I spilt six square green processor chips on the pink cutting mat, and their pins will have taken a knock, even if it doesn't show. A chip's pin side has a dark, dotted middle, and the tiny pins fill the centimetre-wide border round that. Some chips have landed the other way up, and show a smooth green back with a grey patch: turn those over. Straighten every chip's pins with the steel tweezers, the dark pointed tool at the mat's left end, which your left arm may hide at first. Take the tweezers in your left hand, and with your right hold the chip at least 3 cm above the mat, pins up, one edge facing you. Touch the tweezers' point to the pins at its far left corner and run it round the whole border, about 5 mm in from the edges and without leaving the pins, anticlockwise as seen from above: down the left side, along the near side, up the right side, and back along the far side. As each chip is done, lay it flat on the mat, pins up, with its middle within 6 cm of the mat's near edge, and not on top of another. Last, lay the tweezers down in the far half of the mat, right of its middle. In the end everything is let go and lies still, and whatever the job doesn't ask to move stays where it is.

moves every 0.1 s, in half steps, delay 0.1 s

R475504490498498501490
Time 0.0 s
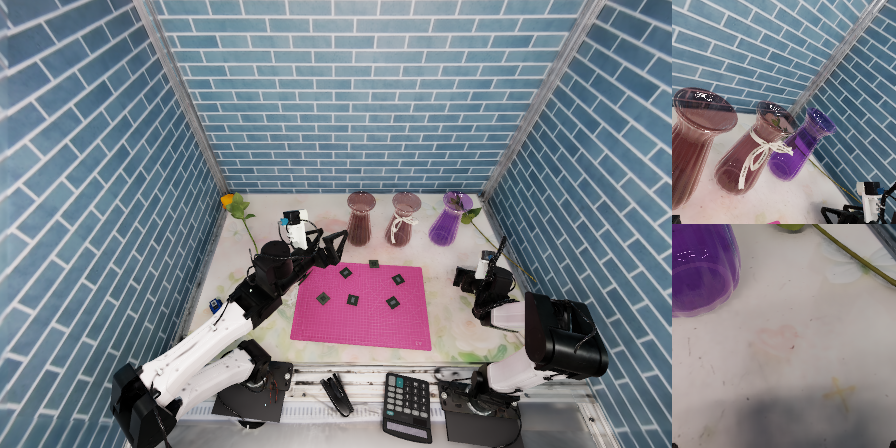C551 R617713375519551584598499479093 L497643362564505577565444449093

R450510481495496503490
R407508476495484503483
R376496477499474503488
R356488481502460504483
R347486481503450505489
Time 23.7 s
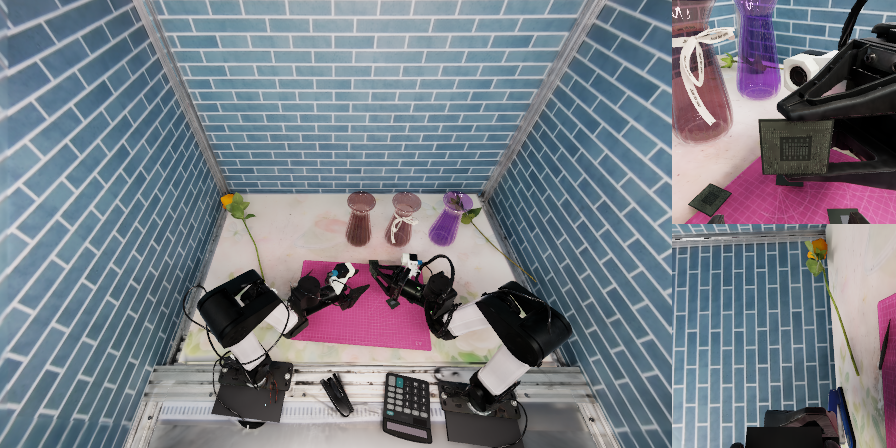C551 R527686360416501555500600497035 L520690355587507549549497413055

L503480501506500495500
L501488502
L500492500
hold
hold
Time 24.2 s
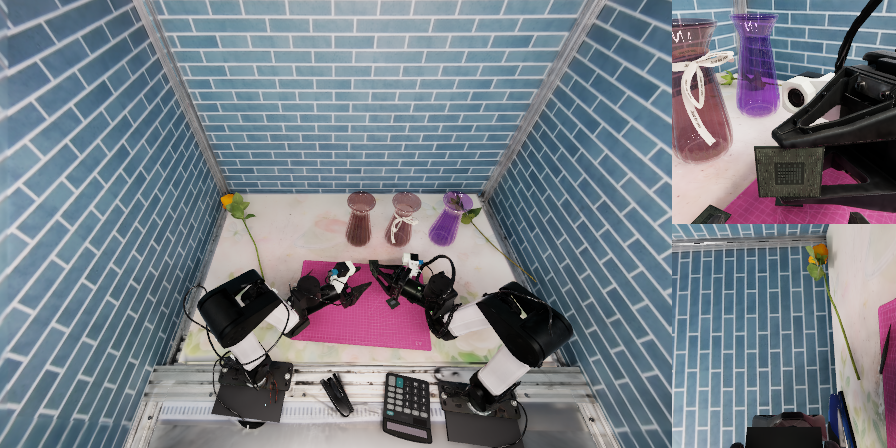C551 R528686360417501556500600498035 L521687355587503549549498413055

hold
hold
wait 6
L516506510496500502500
L530506519496498502500
L541508524
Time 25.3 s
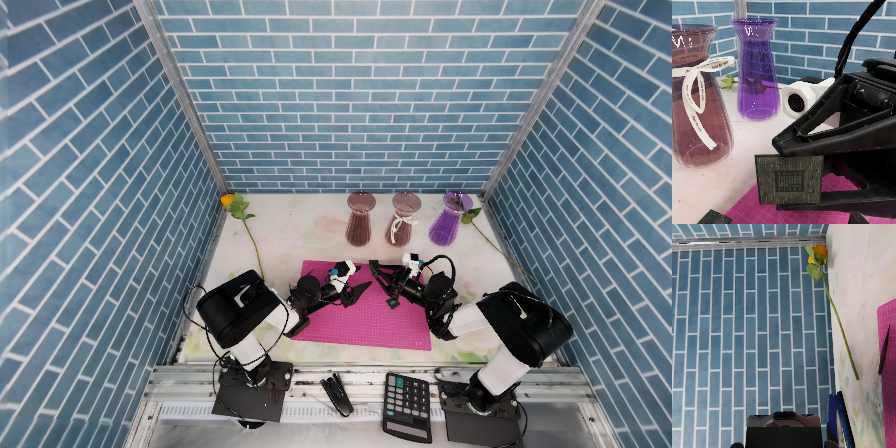C551 R528686360417501556500600498035 L522684356587500548548499413055

L541522524494498505500
L531528518493500508500
L524524512492500506500
L514524506494500505500
L509522504494500505500
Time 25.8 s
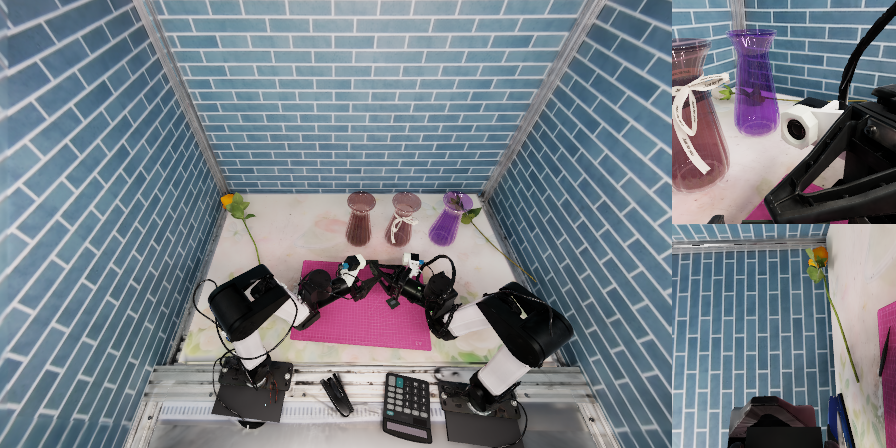C551 R528686361418501557500600498035 L529683358588500548548499412055

L504522504496500504500
L502522504496500504500
L502522504496500504500
L502520504496500504500
L502516504
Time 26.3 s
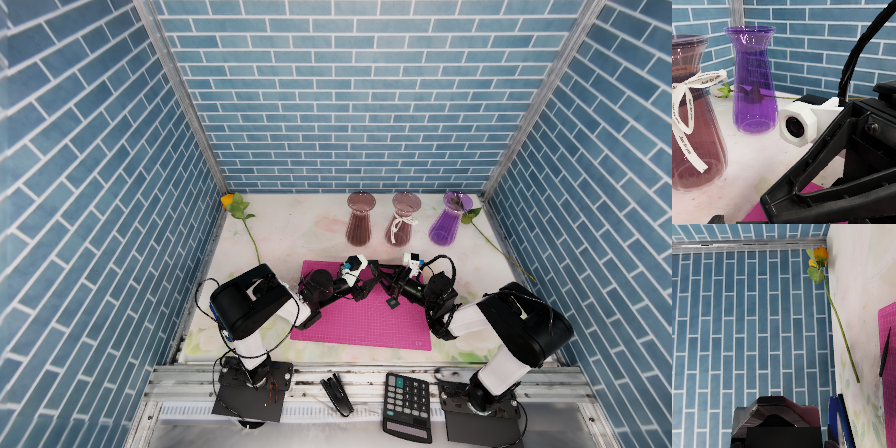C551 R528686361418501557500600498035 L529685359588502548548499412055

L501510502
L500506500
L500506500
hold
hold
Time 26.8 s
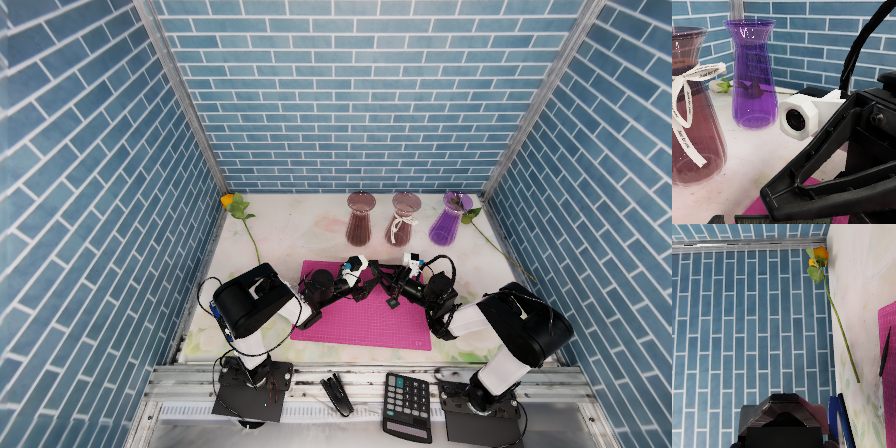C551 R528686360417501556500600498035 L529686359588502548548499412055

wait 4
L501500497498500501460
L501500497500500500460
L500498500500500500463
L500498500500500500466
L500498500500500500466
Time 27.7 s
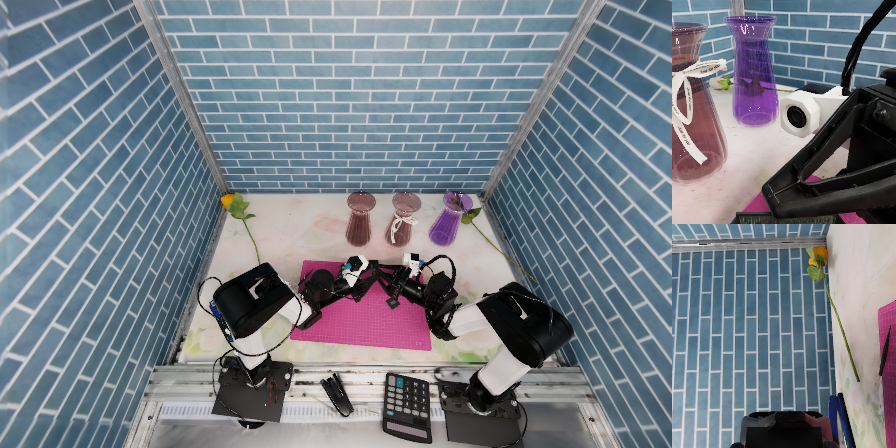C551 R528686360417501556500600498035 L529686359587503549549499413035

L499498498500500500466
R501500502500500500521
R501500502500500500521
R500500500500500500520
L500494500
L500492500
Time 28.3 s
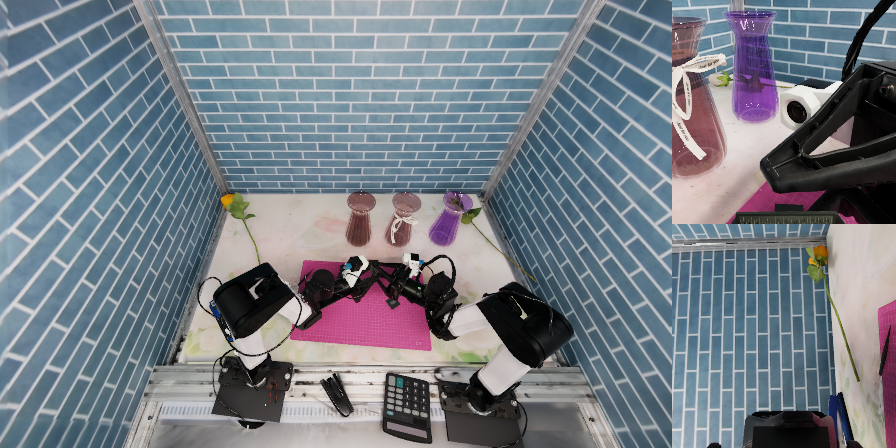C551 R528686360417501556500600498055 L529687359587505548549498413035

L500492500
R527508500507498492500 L469526484491500509490
R553514498515498486500 L439560468480500522490
R577544492516508461500 L423580458461490542490
R580562484518514439500 L423586463446482561490
R561556469523510426500 L435572470441478566490
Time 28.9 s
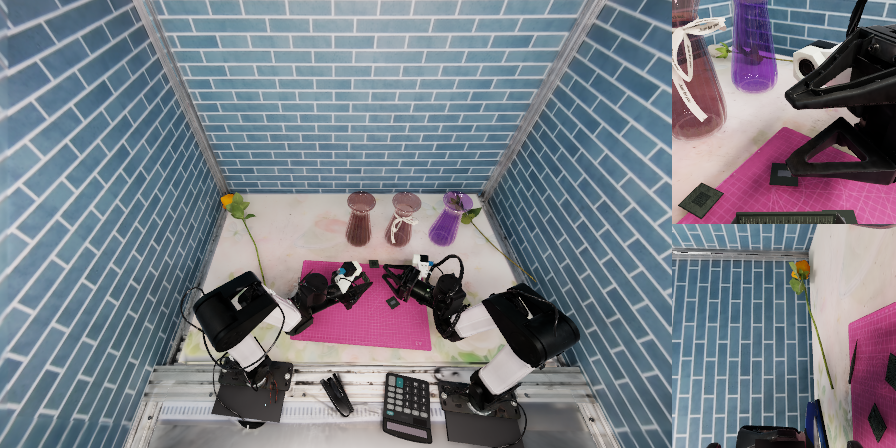C551 R539691360421510561515599502055 L521690354585519549551495414035

R550556466525508420500 L437578474438476572490
R543562465522504415500 L443602475432476577490
R542568463520502411500 L439616473428476584490
R536556468524498410500 L441610472430476583490
R535540476525496409500 L443594471434478578490
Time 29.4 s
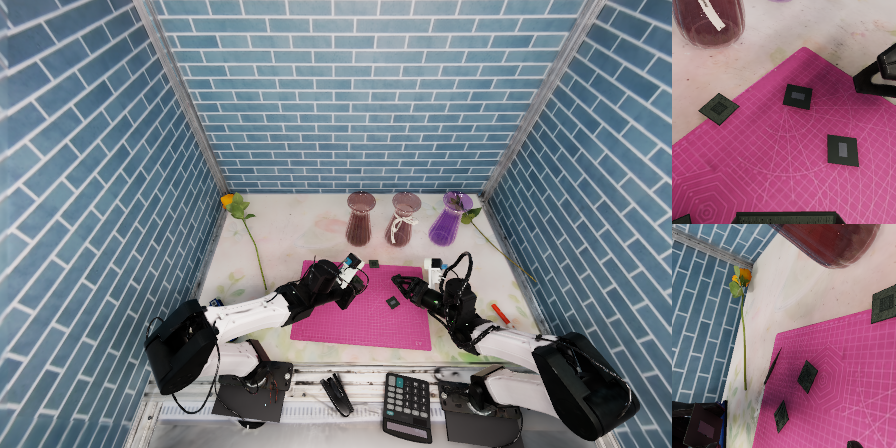C551 R546694354431529566553583519055 L516694352568557546562490422035

R537538477526494406500 L444584470435478576490
R537530479526490406500 L443578471437478575490
R536528477526486406500 L448574473439476574490
R537530477525484404500 L451572473441478573490
R531528473524482410500 L464576482445478564490
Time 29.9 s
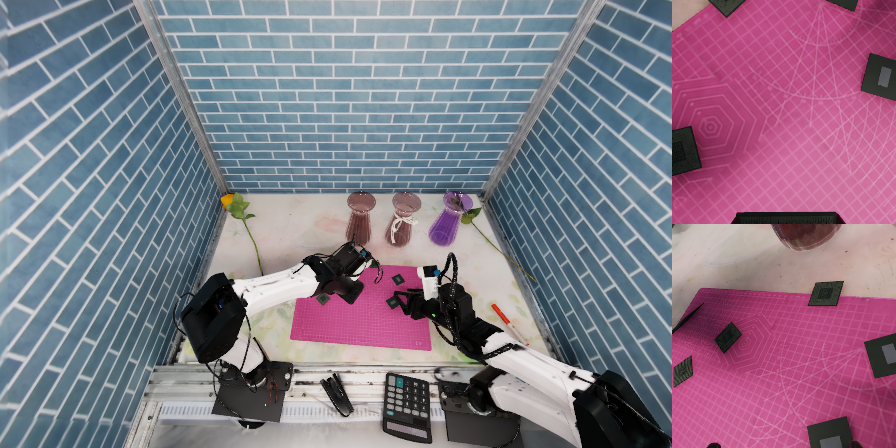C551 R550700348447551568584540536055 L514702351535590526573491433035

R527524473526480415500 L477576494448478553490
R520534472518486444500 L475582490458482541490
R516546474513492469500 L471584483467486532490
R509550491507500487500 L460574475473490527490
R498542510506502499500 L461562477479492524490
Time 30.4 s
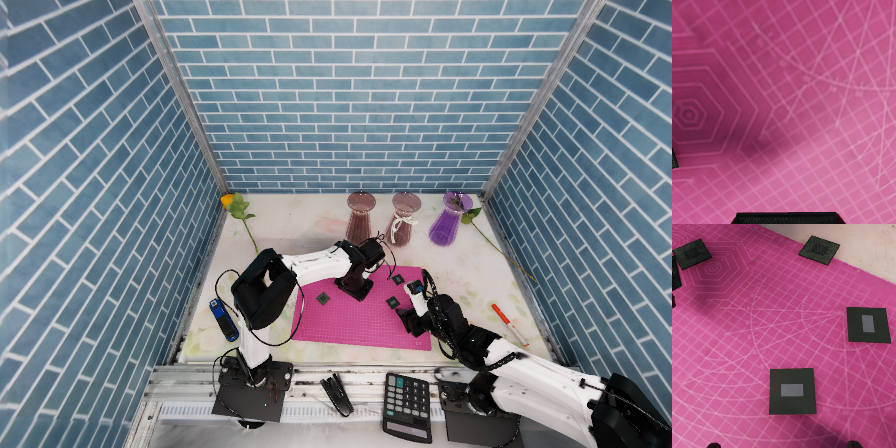C551 R552709340459563566586502551055 L515714352512599507580494440035

R489518523508504503500 L465550480481494521490
R490510521507504505500 L465542480483494520490
R494496514507504505500 L466538481485494519490
R497486515510504506500 L466536481485494519490
R497486513507504505500 L466538481485496519490
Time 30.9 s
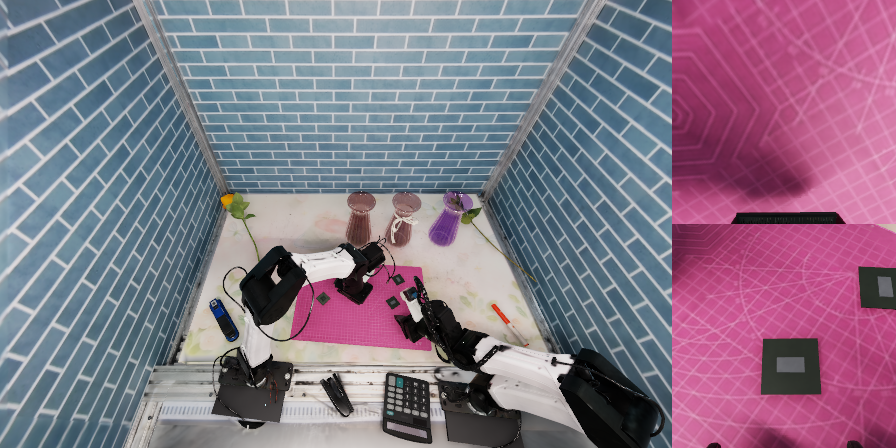C551 R552717340461565565586501551055 L514720351508600503581496441035

R498490510506504504500 L465538480485496519490
R499492507504504503500 L466532481488498520514
R501494506 L467526483492500520514
R501496506 L470516486492496515513
R500496504 L473508487490494512500
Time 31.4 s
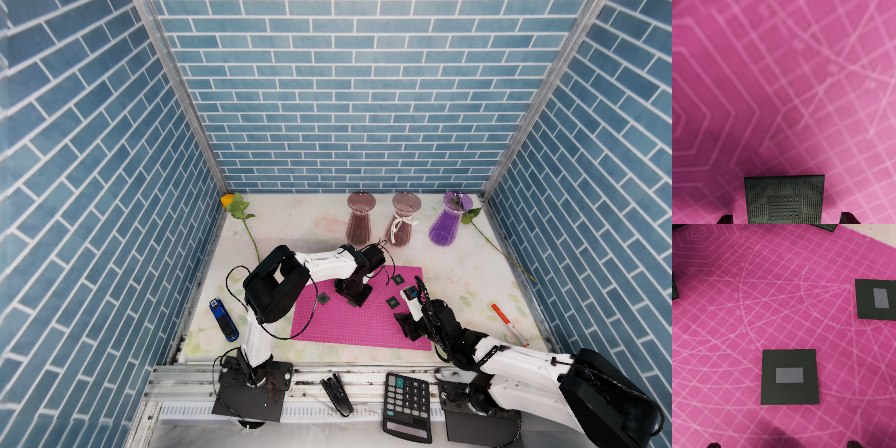C551 R552716341461564566586500551055 L514721351506600502581496441048

L476490492495496507500
L481472494499496503500
L459452498511498499500
L437434500522502495500
L416438489525500496505
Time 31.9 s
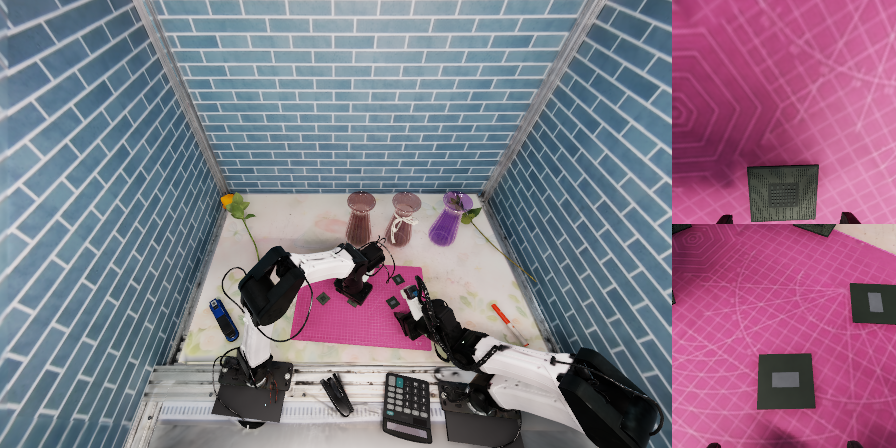C551 R552716341461563567587500550055 L513717351510599506581495441048

L408454482523500497505
L419476483514498502506
L427490485507496505500
L450502494502498508500
L463512494499498512500
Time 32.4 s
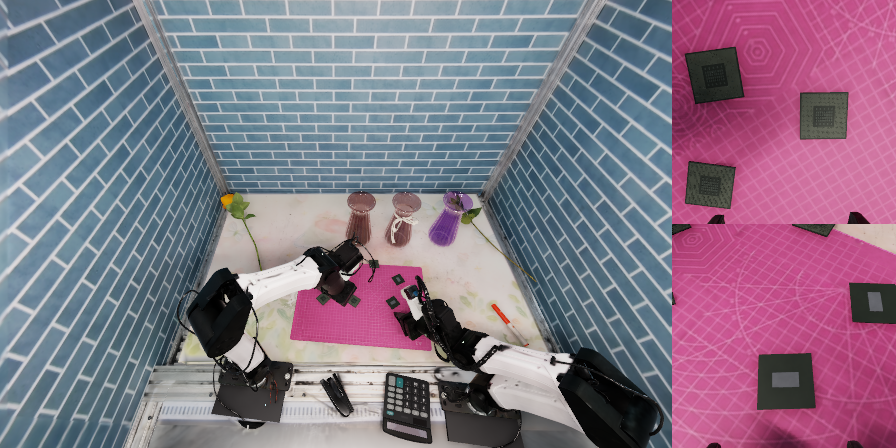C551 R552716341461563567587501549055 L502705349518596520581497441055

L471518492497500513500
L473520491496500513500
L473520491495500512500
L475520490495498512500
L475520490496498511500
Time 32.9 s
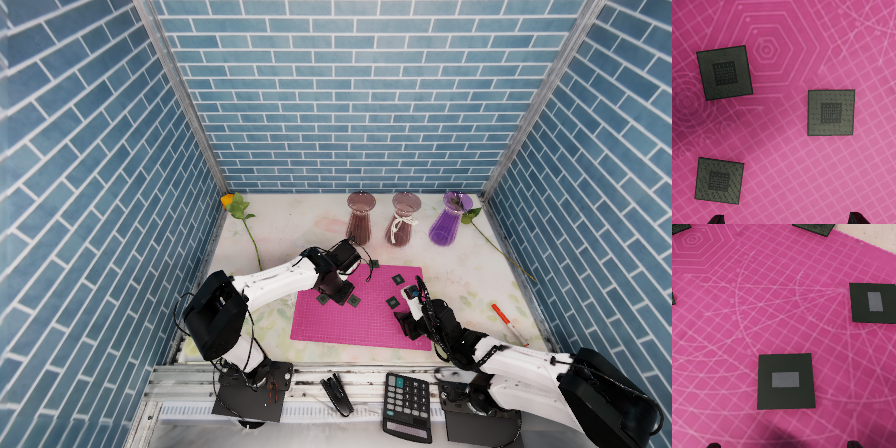C551 R552716341461563567587501549055 L500705349518596520581498441055

L481514494496498509500
L487508496496498506500
L495504498
hold
hold
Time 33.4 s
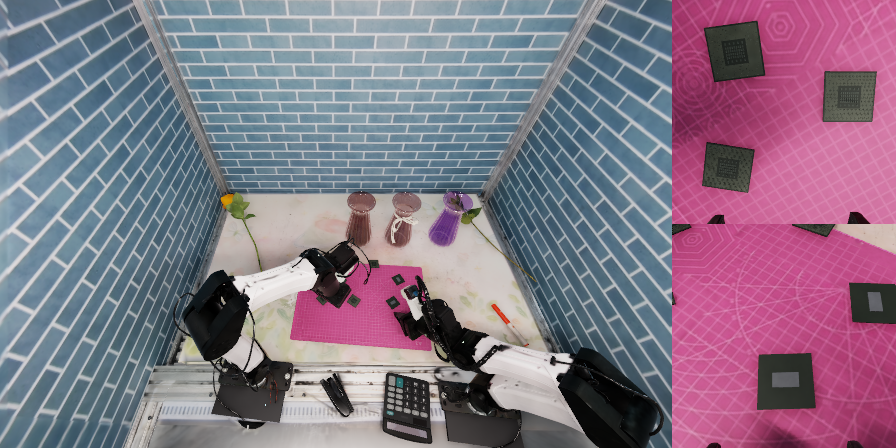C551 R552716341461563567587501549055 L497706348514597519581500442055

hold
hold
hold
hold
hold
L503496501
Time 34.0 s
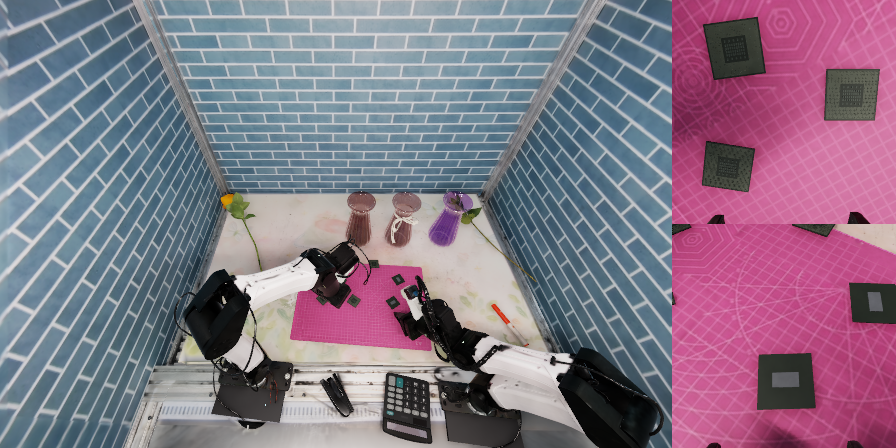C551 R552716341461563567587501549055 L497707348513597519581500442055

R494494510508498503500 L503496501
R488486520514496506500
R477474530525494514500 L503496501
R469464536532492519500
R469470540537494524500 L503496501
R469472545540494527500
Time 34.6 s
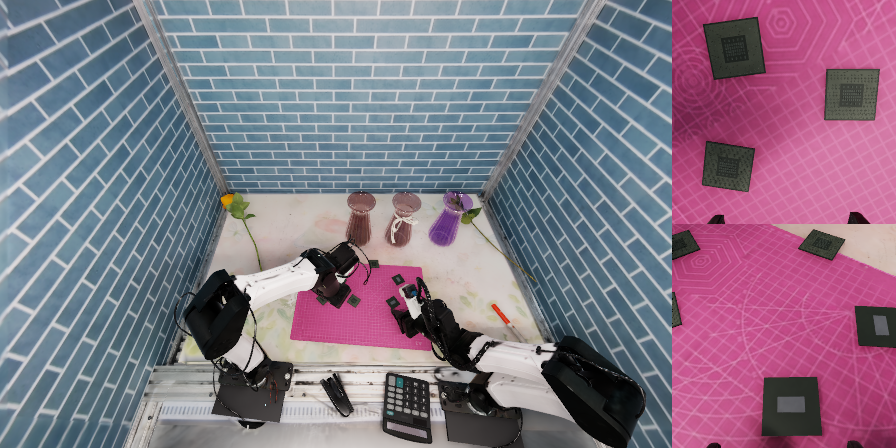C551 R549715345457555572586501551055 L497707348513597519581500442055

R478488536530496519500
R482490527522496513500
R477470534522496513500
R476470537520498512500
R479476533515498508500
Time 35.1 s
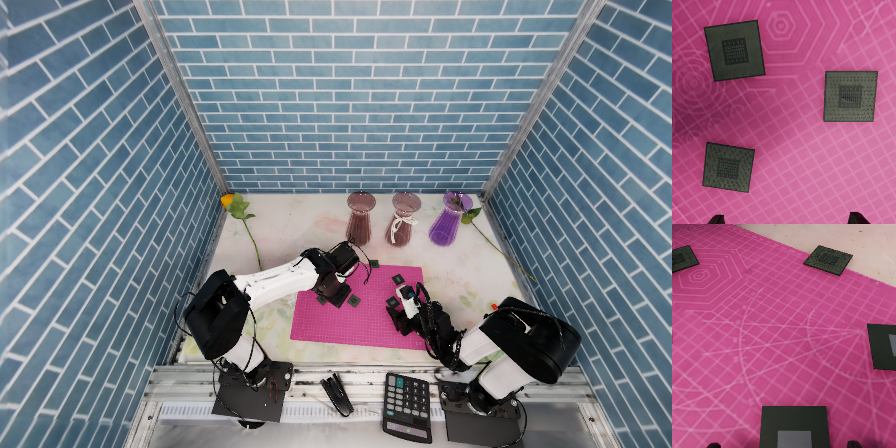C551 R547720349454548574585501552055 L498707348513597519581500442055

R479478529513498507500
R486484521510498506500
R492494515506498504500
R495500512
R496500509504500500500
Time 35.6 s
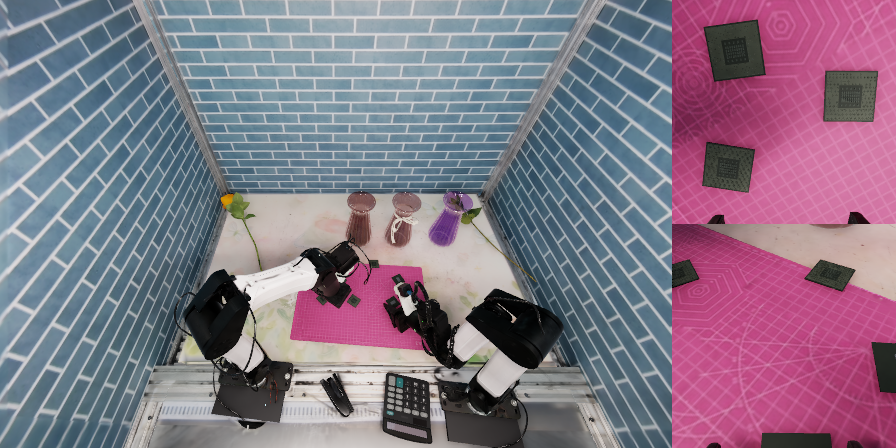C551 R545720351453546575585501552055 L498707348513597519581500442055

R495500507504500500500
R495498507503500501500
R497500508502500499500
R499502507
R498504505501500497500
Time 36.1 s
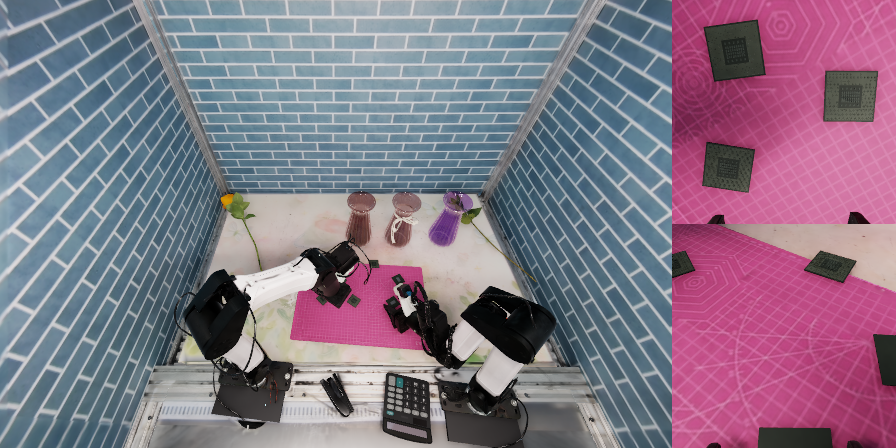C551 R545721351453547575585501552055 L498707348513597519581500442055

R498508505
R498506505501500497500
R500508504
R500508504499500498500
R499512503498500496500
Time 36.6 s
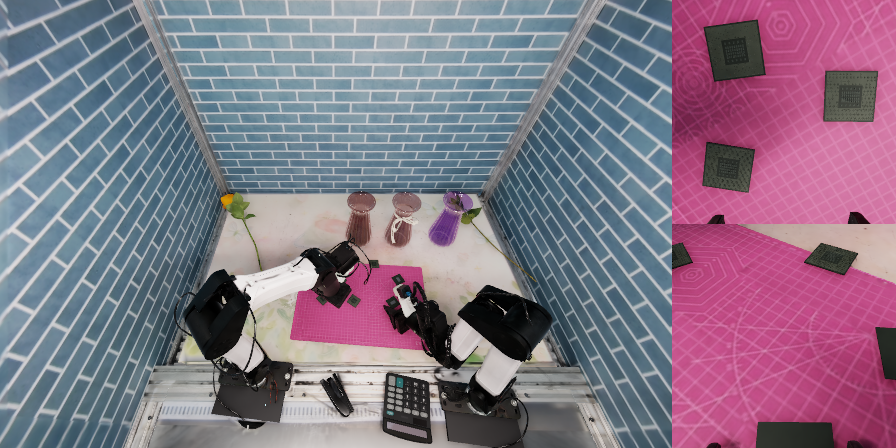C551 R545723351454548575585501552055 L498707348513597519581500442055

R507516496496502496484
R515520490493504495484
R513518491494504496485
R512514492494504496494
R501498497498500501463
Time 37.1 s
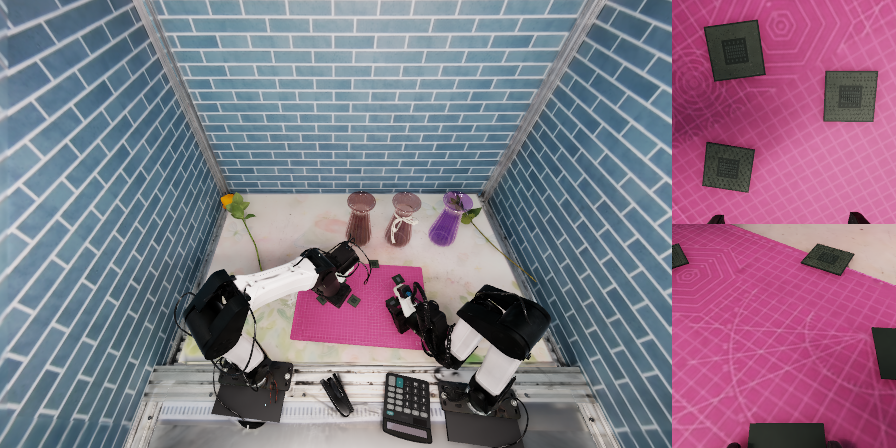C551 R546723351454548575586501552037 L498707348513597519581500442055

R491484505500496504464
R488464499489500522466 L546496528513506478500
R488446495477506539466 L593490556527512455500
R481424503472508564466 L624486576540518437500
R479420508467508577490 L633490581549522428500
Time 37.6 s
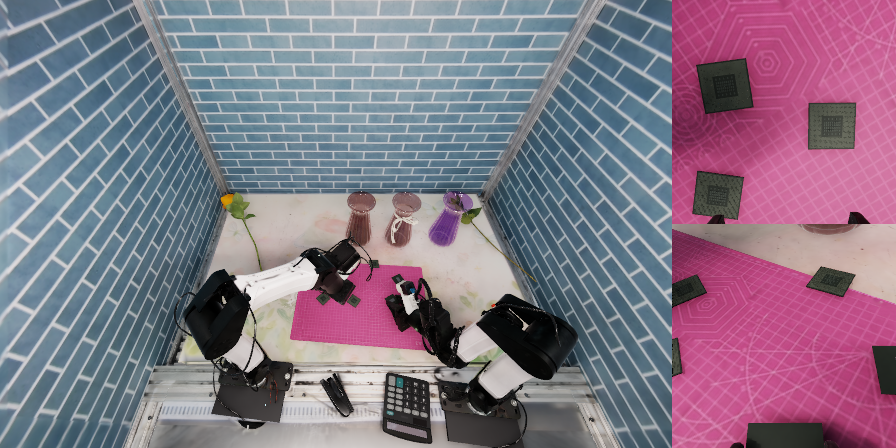C551 R544712351448541575585516550035 L506705354528592527580493440055

R476434510466504582490 L615494567551524432500
R468432512467500584490 L601488557553524433500
R464434514468498583490 L582472542555524436500
R463430519469498585490 L568460533557524435500
R463434519468494583490 L549444518561524435500
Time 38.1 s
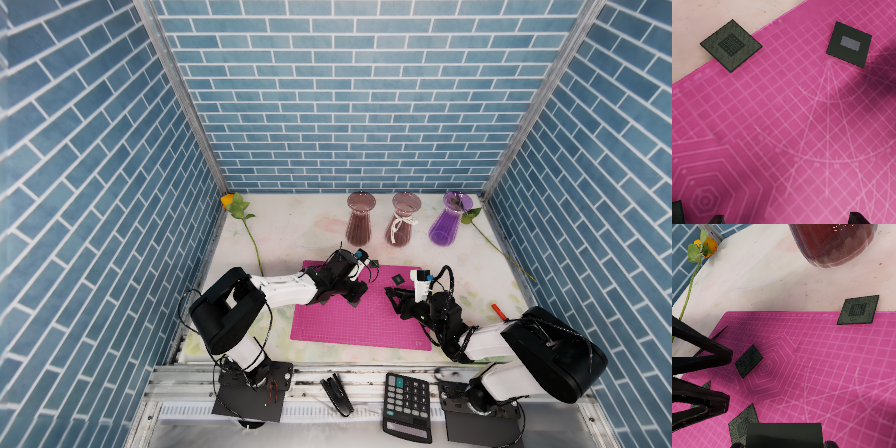C551 R542704353436531571571559538035 L519709359557572539569484430055

R464434518467492582490 L537430506564524436500
R464430518468490579490 L522396495570522435500
R463428519469488576490 L514364493576518432500
R465444515462488571490 L504348487577516434500
R467460510455490566490 L494346479574516438500
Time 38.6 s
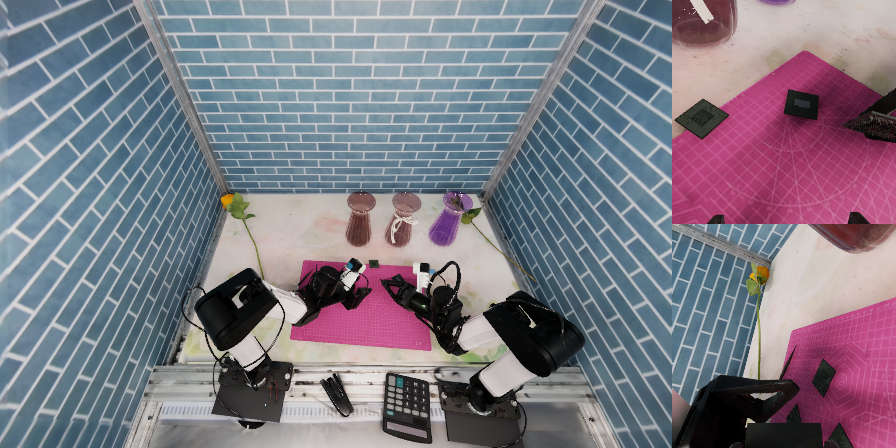C551 R536697356424515563532593516035 L522702357581534548555487417055

R458440519461488560490 L489378479559512452500
R448412531471486557490 L488410481545508466500
R458420528485488541490 L491438487531506477500
R474450515490492525490 L493456490524504486500
R487484497495494512490 L493468495517502489500
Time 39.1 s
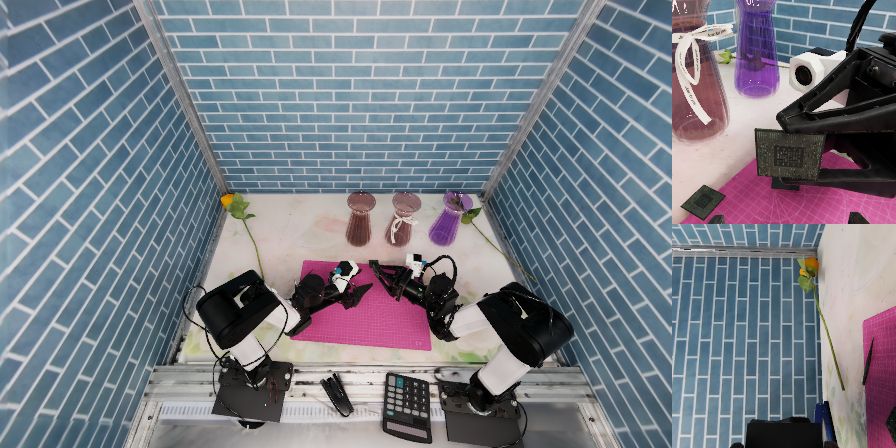C551 R530687361419503558503600499035 L522690355587509549549494413055

R492490497498496505490 L491478496514502493500
R492490497 L491482496512500494500
R495490498 L491484496512500494500
R495490498 L494484496511500495500
R496490502 L496484497509500495500
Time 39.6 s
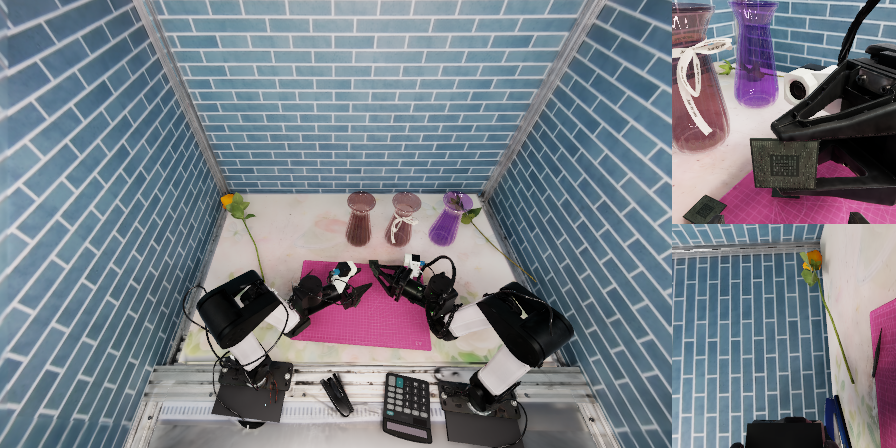C551 R529687361418503557501600496035 L521689354587506548549497413055

R496490502 L497484499507500496500
R499492503 L500490500
R498494501 L500494500
hold
hold
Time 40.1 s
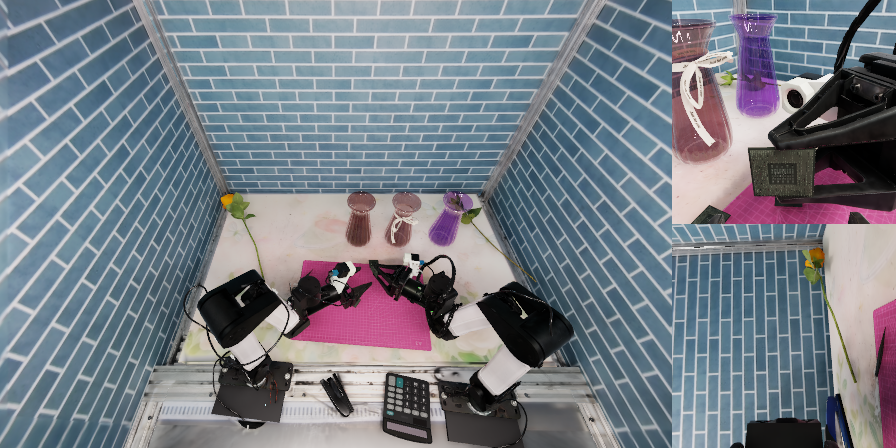C551 R528687361418502557501600497035 L521687354587503549549499413055

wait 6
L520500512
L540502527496496502500
L552502532
L553510534496496504500
L535516520496500504500
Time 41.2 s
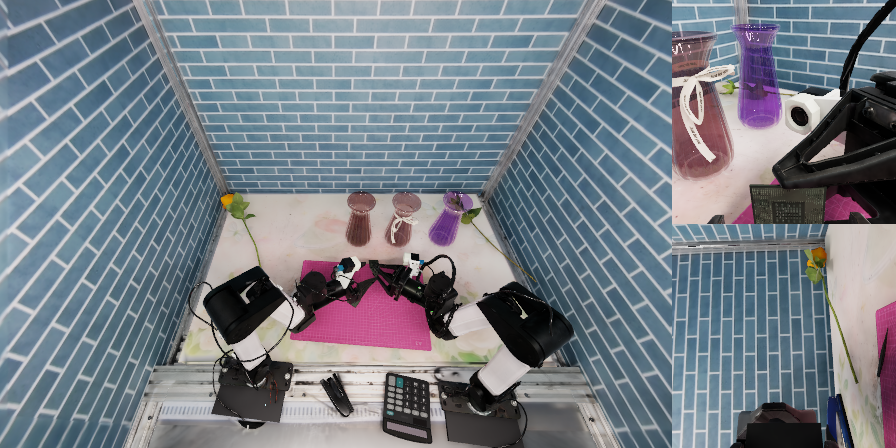C551 R528686361418502557501600498035 L526684358587501549549499413055

L522518513496502502500
L513516507
L511512504
L512500501
L510498502
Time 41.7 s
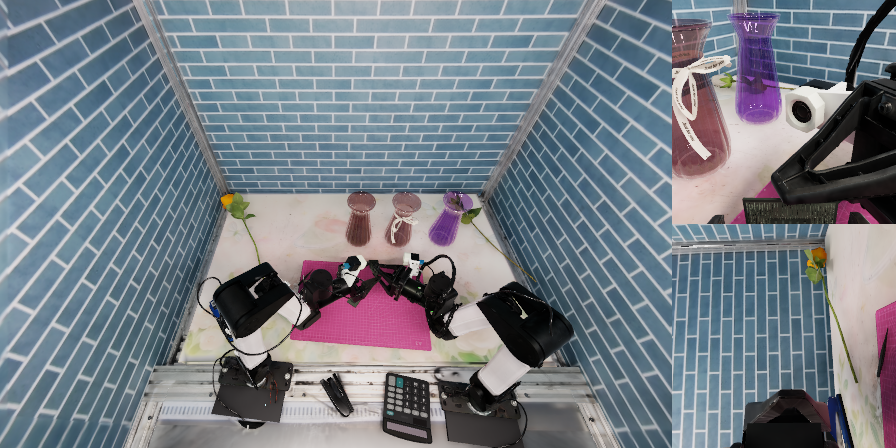C551 R528686361418502557501600498035 L528687359587504549549499413055

L510498502
L510498502
L507496501
L503496501
hold
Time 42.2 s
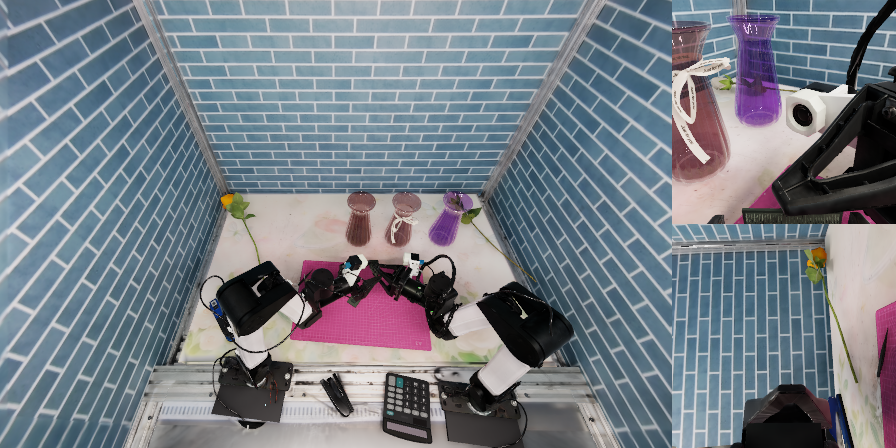C551 R528686361418502557501600498035 L529687360587502549549499413055

hold
hold
hold
L499502498498500501460
L500502500499500503460
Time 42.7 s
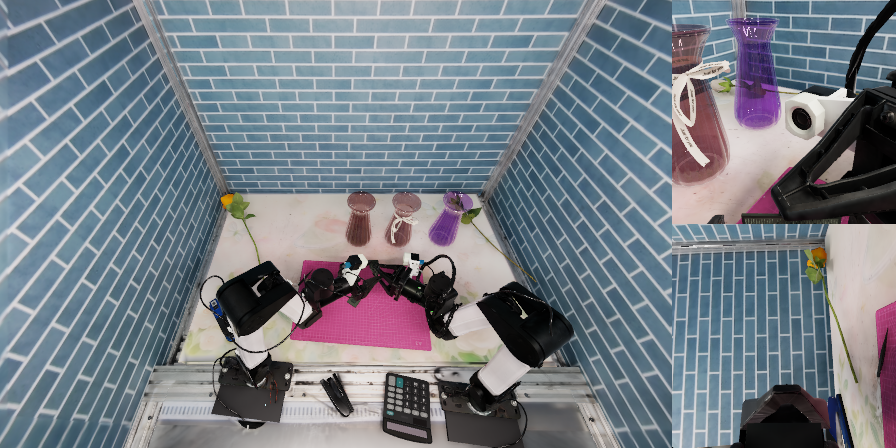C551 R528686361418502557501600498035 L529686360588502548548498412037

L498502501499498503463
L498502501499498503466
L498502501499498503466
L498502501499498503466
R502500499500500500521
R502500499500500500521
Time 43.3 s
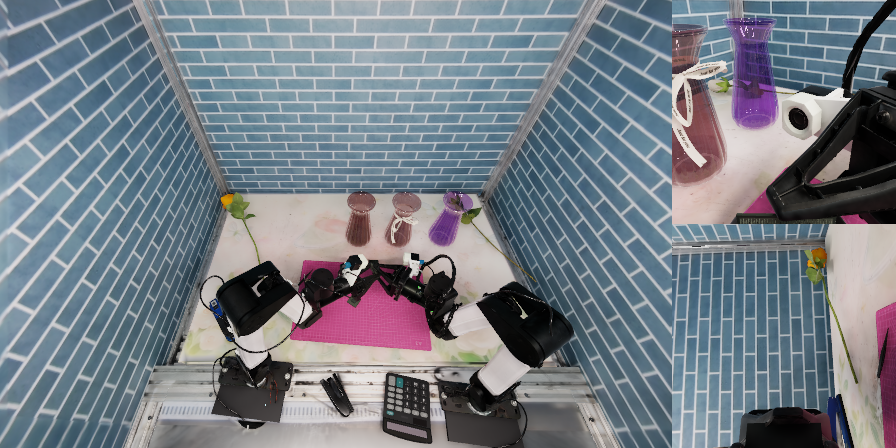C551 R528686361418502557501600498036 L529686360588502548548498412035

R502502499500500500520
R503500501
R503502501 L500494500
R502502499 L502492499
R531512500507500492500 L470530486490500512490
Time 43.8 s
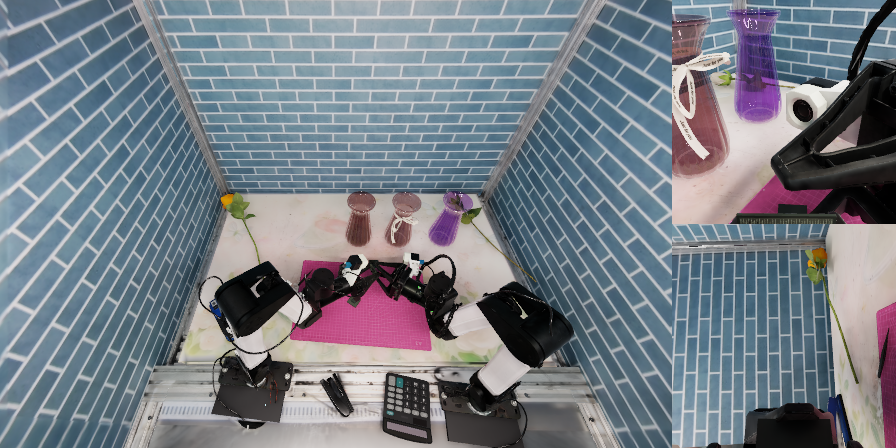C551 R528686361418501557500600498055 L529688360587505549549498413035

R562522502515500486500 L440566474479498524490
R586548506520512461500 L426586477460488545490
R589570507526524440500 L427596492446480561490
R569570494528522427500 L449584497440478567490
R559574492527520421500 L458584497436478568490
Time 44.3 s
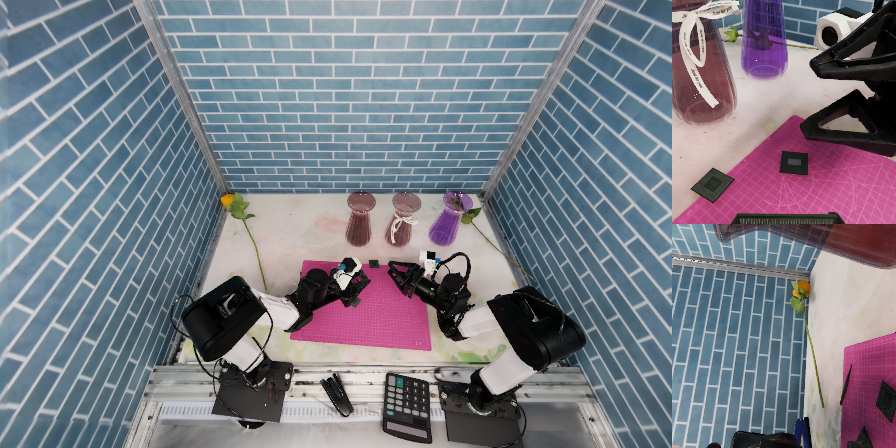C551 R541689364424506565517598511055 L521691357583524551553495416035

R552578487525516416500 L461604493430478574490
R548582485522514415500 L457620486427478577490
R547584483520512411500 L458612483427478577490
R547586483516510409500 L458600483429478576490
R546584481516508407500 L457588481431478576490
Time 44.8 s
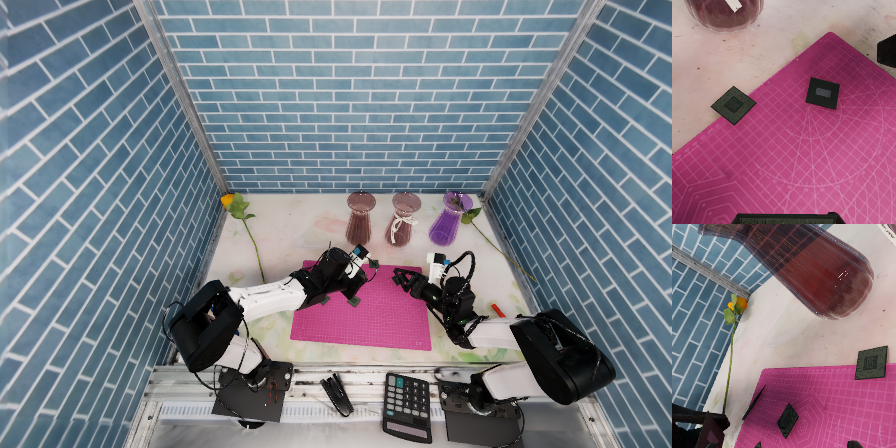C551 R550695363439523576564571530055 L519699360557570543567491426035

R546584481513506406500 L456578480434478574490
R548586480510502405500 L454578476434478574490
R550584479509500403500 L452578473433478576490
R547586478508496406500 L459578481436476573490
R543588478506492410500 L465576489439476569490
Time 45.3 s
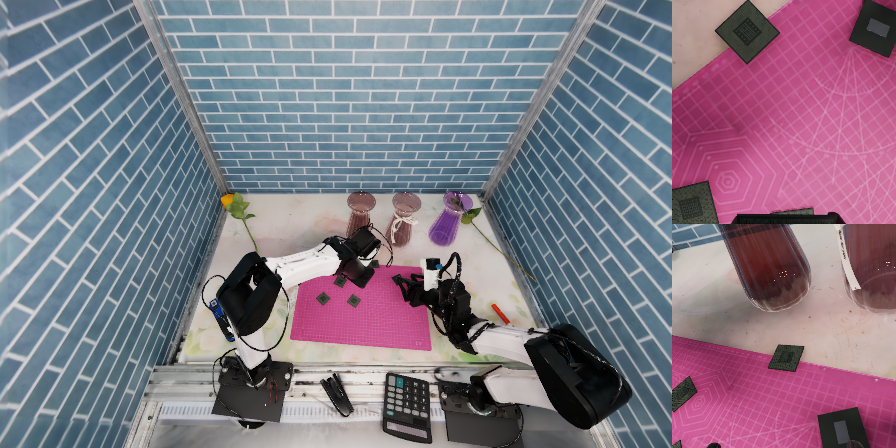C551 R555701362454537581588529537055 L520705363527594523576494435035

R534580487504494437500 L475582499455480552490
R525570496502496465500 L479586506467482537490
R516562501496498484500 L469580491474488529490
R506542508495500494500 L464568487479490524490
R503522510 L461554486482490522490
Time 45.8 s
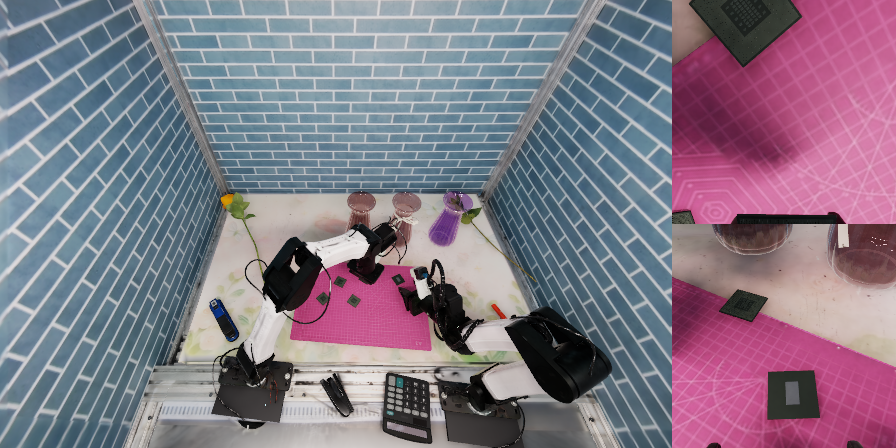C551 R558713361464548580591500541055 L524717367506600506580499441035

R500516509 L464544487485492519490
R500510509 L466542486485492519490
R501506506 L466542486487492518490
R503506505 L464544487485492519490
R502506504 L463544485485492519490
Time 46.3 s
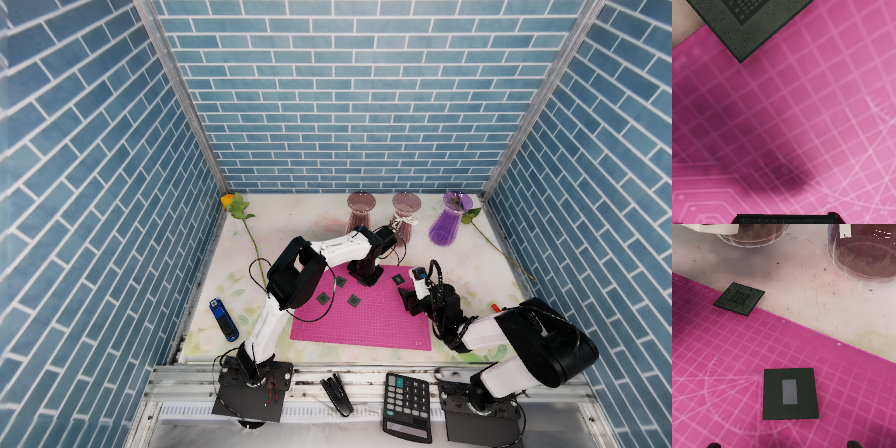C551 R558715362464547580591499542055 L523719366504600504581500441035

R504508503 L473540482485496514514
R504508503 L481534480486498512514
R503508501 L475522486488496513513
R503506501 L470514490490492512500
R502504499 L472496494495492507500
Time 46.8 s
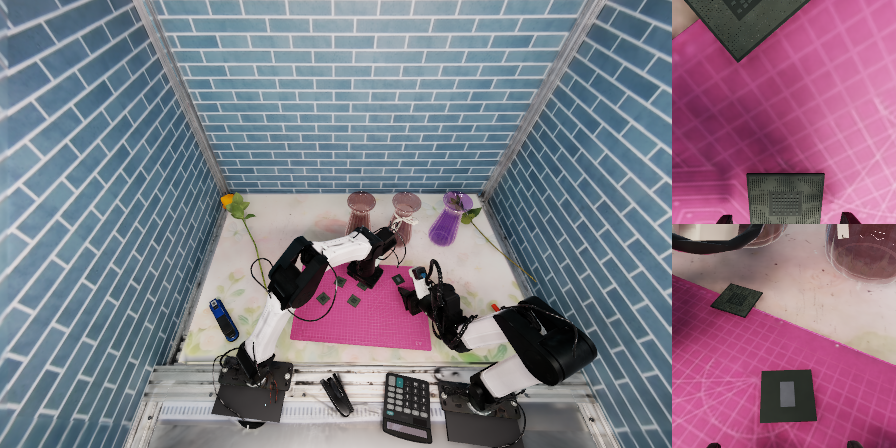C551 R558715362464548580591499541055 L523720366503600504581500441048

R502504499 L476476497497492504500
L454456494503496501500
L432438494510500497500
L400430488517500494500
L385432489524500490500
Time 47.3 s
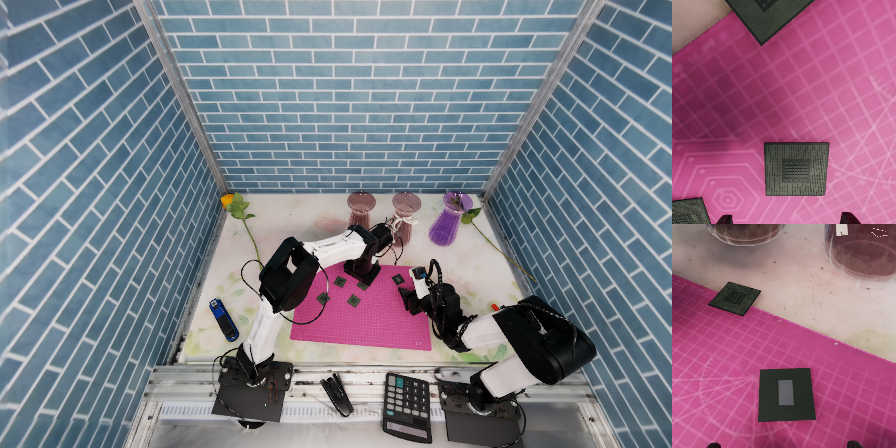C551 R558715362464548580591500541055 L517711366508599510581499441048

L395452484518500491505
L413466479511502495505
L437482482504500498506
L444496482
L457508486494498505500
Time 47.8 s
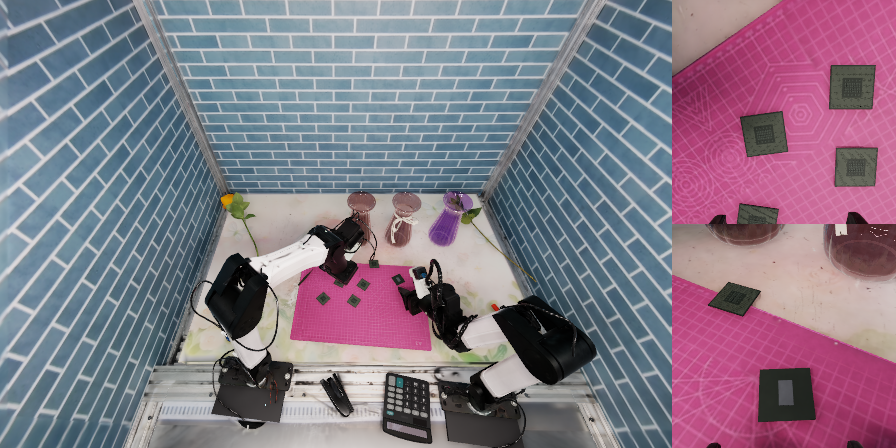C551 R559715362464548580591500541055 L502700364516596522581500441055

L469514487492498506500
L477520485490498507500
L480522483489498505500
L480522483489498505500
L480522483489498505500
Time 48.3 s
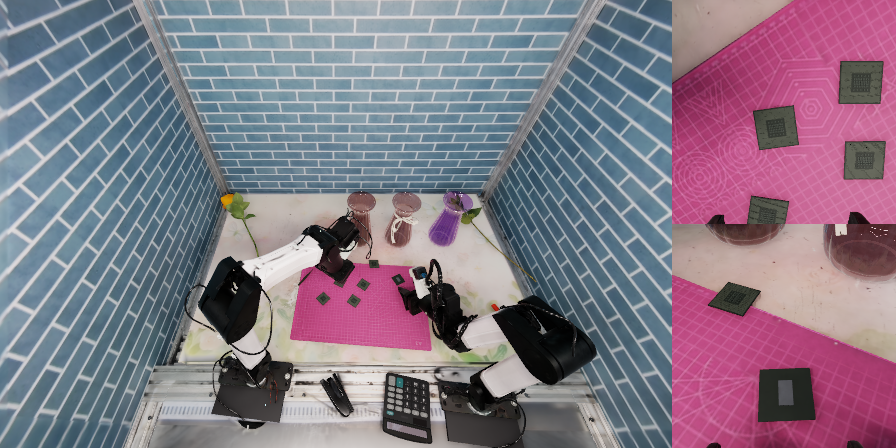C551 R559715362464548580591500541055 L500699364516596522581500441055

L484516486491498505500
L488510490493500504500
L491506491
L495506494
L497504495
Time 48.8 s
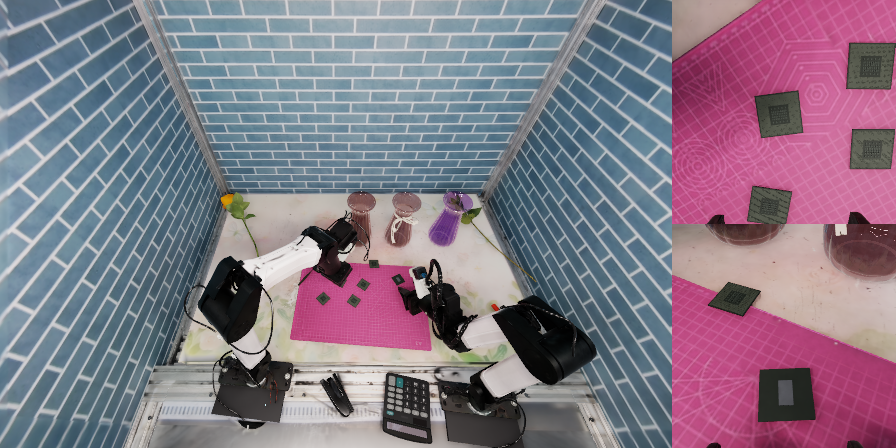C551 R559715362464548580591500541055 L498701362514597519581500442055

hold
hold
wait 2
R489498522503496501500
R477496543508492503500
R474500558511492504500
